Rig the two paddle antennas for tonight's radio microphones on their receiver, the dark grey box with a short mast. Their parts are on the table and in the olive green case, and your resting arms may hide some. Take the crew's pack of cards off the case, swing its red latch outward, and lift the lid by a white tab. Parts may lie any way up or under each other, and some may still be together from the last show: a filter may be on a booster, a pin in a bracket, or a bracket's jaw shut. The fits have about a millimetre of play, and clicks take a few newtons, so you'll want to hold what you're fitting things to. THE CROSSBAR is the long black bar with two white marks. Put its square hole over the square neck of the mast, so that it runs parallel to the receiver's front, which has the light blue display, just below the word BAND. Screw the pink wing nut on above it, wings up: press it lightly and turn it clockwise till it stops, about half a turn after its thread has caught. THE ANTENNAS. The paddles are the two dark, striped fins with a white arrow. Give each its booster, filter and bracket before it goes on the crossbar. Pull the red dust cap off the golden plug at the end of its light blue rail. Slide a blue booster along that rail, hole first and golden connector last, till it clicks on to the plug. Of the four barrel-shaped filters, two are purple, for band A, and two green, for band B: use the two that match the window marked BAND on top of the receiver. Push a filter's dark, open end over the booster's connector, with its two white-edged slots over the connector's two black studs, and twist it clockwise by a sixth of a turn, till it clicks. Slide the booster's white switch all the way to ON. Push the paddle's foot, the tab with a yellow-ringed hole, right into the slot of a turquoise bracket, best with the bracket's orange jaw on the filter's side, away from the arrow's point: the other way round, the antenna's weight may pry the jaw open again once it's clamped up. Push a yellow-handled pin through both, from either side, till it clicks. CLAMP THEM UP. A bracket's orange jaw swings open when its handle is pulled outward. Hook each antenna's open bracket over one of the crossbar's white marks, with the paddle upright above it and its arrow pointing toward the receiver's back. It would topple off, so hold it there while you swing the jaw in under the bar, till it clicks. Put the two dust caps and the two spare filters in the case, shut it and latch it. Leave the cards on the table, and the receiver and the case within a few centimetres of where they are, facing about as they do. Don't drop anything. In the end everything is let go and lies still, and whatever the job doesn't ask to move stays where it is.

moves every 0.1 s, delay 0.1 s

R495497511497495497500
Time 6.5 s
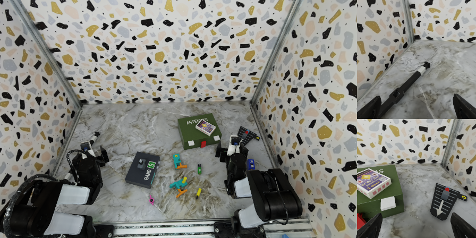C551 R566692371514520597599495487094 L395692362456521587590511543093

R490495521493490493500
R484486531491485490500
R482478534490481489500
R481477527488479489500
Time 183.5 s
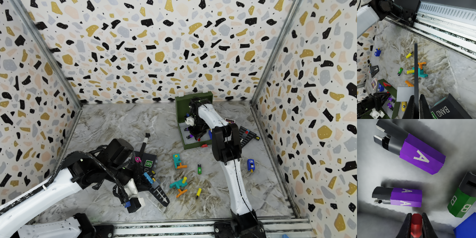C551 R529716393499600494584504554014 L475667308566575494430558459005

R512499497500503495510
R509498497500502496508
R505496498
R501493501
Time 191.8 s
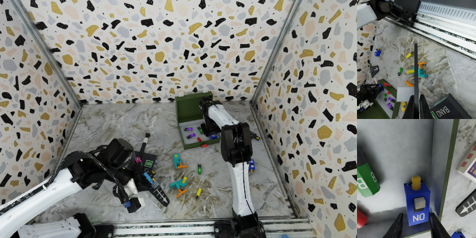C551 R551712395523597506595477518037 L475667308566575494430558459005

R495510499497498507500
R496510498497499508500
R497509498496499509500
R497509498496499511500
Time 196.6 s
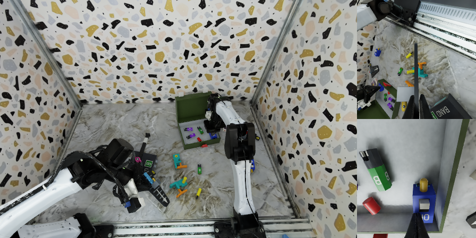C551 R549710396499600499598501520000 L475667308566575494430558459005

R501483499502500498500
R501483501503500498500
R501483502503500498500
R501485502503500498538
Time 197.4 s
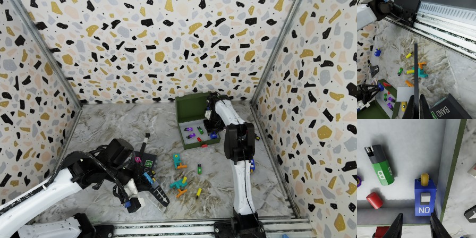C551 R549708396501600498598499520037 L475667308566575494430558459005

R500493502
R500496502
hold
R500502500
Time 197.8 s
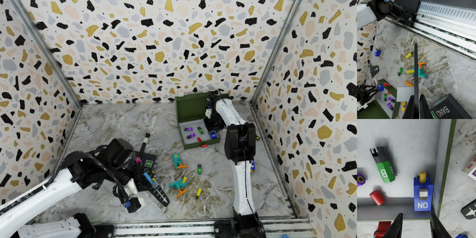C551 R549706396501600500598499520037 L475667308566575494430558459005

R500503500
R500503500
R500503500
R500503500
R500502500
R500502500
R500502500
R500502500
R500502500
R500502500
R500494499
R500487499
R503484495502500499505
R507487490502500498505
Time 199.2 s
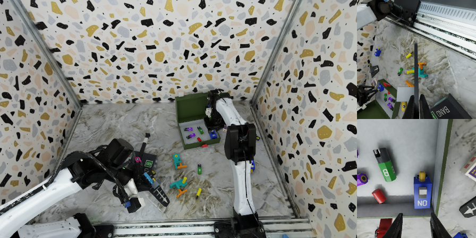C551 R549703397501600502598499520038 L475667308566575494430558459005

R505493491500500499500
R501493499500500500500
R499495504
R499497503
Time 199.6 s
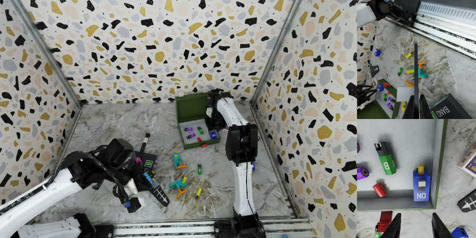C551 R550700395502600502598498520042 L475667308566575494430558459005

R500504499
R500508497496500501500
R500508498496500501500
R500508499497500501500
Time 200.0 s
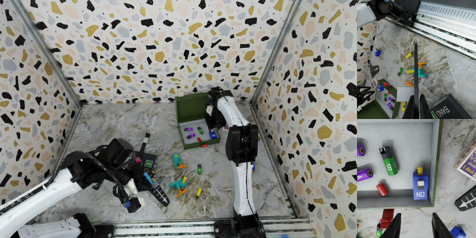C551 R550698396501600503598498520042 L475667308566575494430558459005

R500509498497500500500
R500507497
R500505498
R501503498
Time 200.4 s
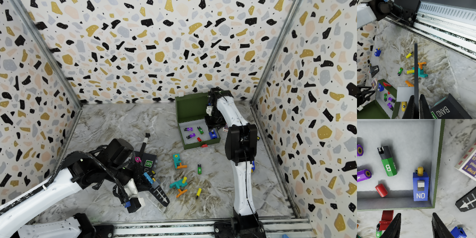C551 R550700396502600502598498520042 L475667308566575494430558459005

R501502499
R500502499
R500502499
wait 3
R501503501500499498496
R503505503501499496500
R504507503501500493500
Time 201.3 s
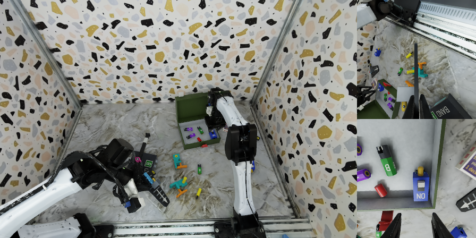C551 R550700396502600501598498520040 L475667308566575494430558459005

R504507503502500492500
R502507505503499490500
R501506506503500490500
R502507507504500490500
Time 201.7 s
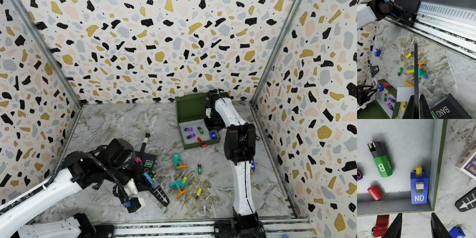C551 R550703395507600500597493521039 L475667308566575494430558459005

R504508506504501490500
R506508505504501491500
R505506504504501492500
R503505504505501493500
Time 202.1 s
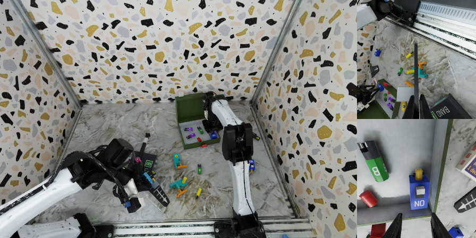C551 R550706395514599501597486522039 L475667308566575494430558459005

R501503503505501493500
R501501503505501493500
R501495506506501494500
R502491507506501496500
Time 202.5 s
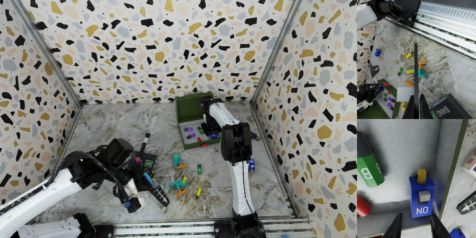C551 R550711394519598500596481522039 L475667308566575494430558459005

R503490507506501497500
R503490506505501497500
R502489505505501497500
R502489505505501498500
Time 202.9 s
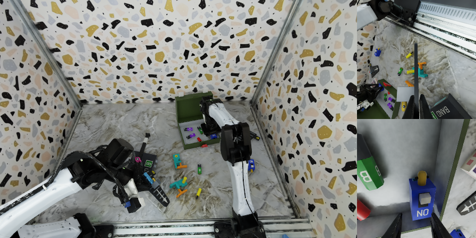C551 R550711394520598501596480522039 L475667308566575494430558459005

R501489505505500498500
R500490504504500499500
R500489503503500500500
R500491502
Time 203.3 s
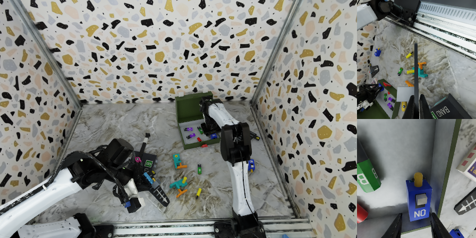C551 R551710395522597503595478521039 L475667308566575494430558459005

R500494501
R500497501
hold
hold
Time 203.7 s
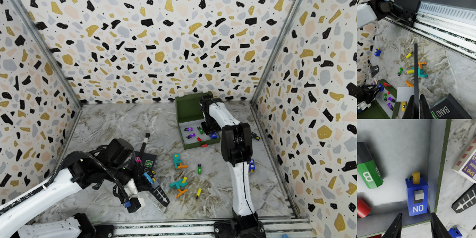C551 R551708395522597505595477520039 L475667308566575494430558459005

hold
R500504503
R500508505500500499500
R501512505
R502516504
R502520502
R502523498
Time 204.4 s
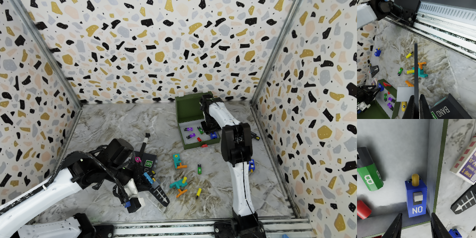C551 R550708397522597507595477520039 L475667308566575494430558459005

R502525495
R502521495
R501515498498500502500
R500512499498500504500
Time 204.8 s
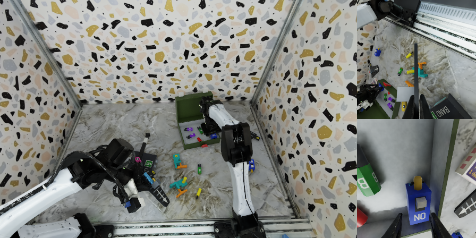C551 R551711396522597506595477520039 L475667308566575494430558459005

R499512498497500505500
R497512497496499507500
R497511496496499508500
R498511496496499509500
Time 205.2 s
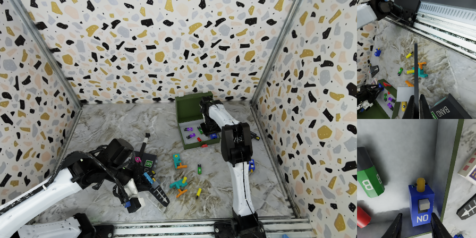C551 R550712396519598506596480520039 L475667308566575494430558459005

R498511496496499510500
R498510496496499510500
R497510496495499510500
R496510496495499511500
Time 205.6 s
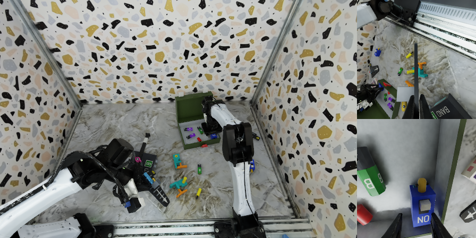C551 R550712396514599505597485520039 L475667308566575494430558459005

R497510496495499511500
R499510497495499512500
R499511497495499510500
R499511497496498507500
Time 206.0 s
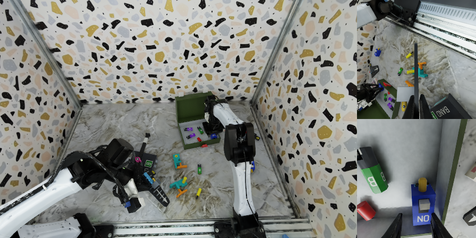C551 R550712396506600504598493520039 L475667308566575494430558459005

R498511497496498505500
R497512497496498504500
R497512497496499504500
R498512497496499503500
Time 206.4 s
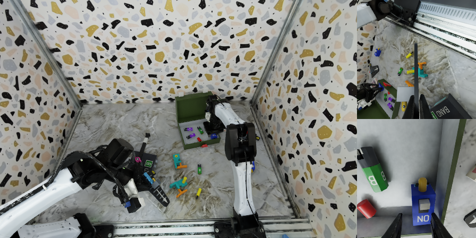C551 R550711396504600504598495521039 L475667308566575494430558459005

R499512497496499503494
R499511498497499502494
R498511497497500502488
R497511497497500501488
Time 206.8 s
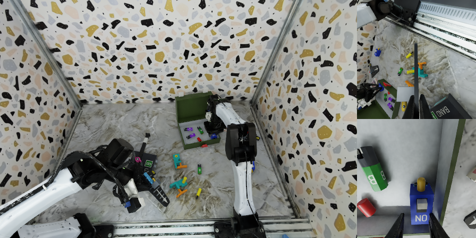C551 R550711396502600503598497521032 L475667308566575494430558459005

R496511497497500501488
R496511497497500501488
R496511496498500501488
R498511497498500500491
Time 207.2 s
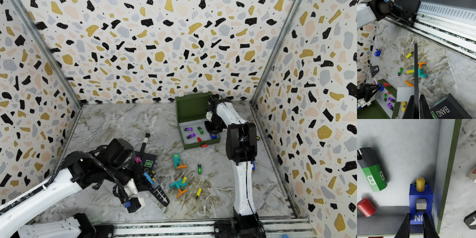C551 R550711396500600503598499520015 L475667308566575494430558459005

R500511496498500499493
R501511496498500498495
R501511496498500497500
R502511496497500497500
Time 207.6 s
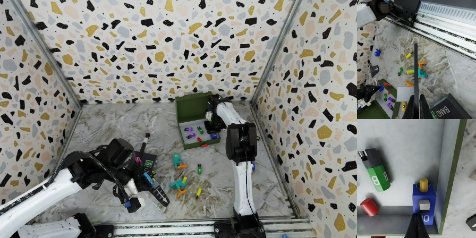C551 R550711397499600503598501520000 L475667308566575494430558459005

R502511496498500497500
R502511496498500497500
R502511496498500497500
R502511495497500497500
R502511495497500497500
R502511495497500497500
R502511496498500497500
R502511496498500497500
R502511496498500497500
R502511495497500497500
R502511495497500497500
R502511495497500497500
R502511496498500497500
R502511496498500497500
R502511496498500497500
R501500497498500498500
R500490498
R500484499
R500478499498500497500
R500479499
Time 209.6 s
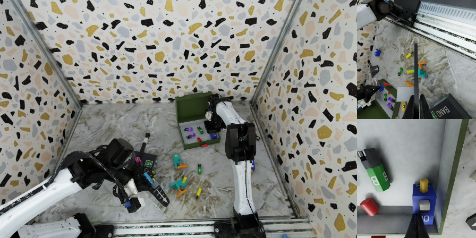C551 R550711397499600500598501520000 L475667308566575494430558459005

R500479499
R501480499502500498500
R501481500503500498500
R501481502504500498500
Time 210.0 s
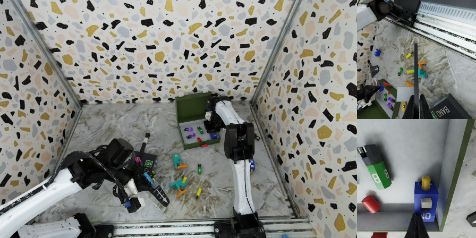C551 R549711396499600497598501521000 L475667308566575494430558459005

R501482503504500498500
R501482504504500499538
R502484504504500499538
R502487502504500499521
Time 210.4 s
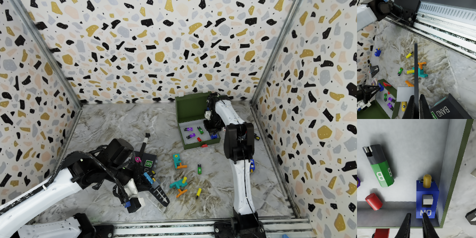C551 R549709396500600497598501521027 L475667308566575494430558459005

R502491501
R501494500
hold
R501506498
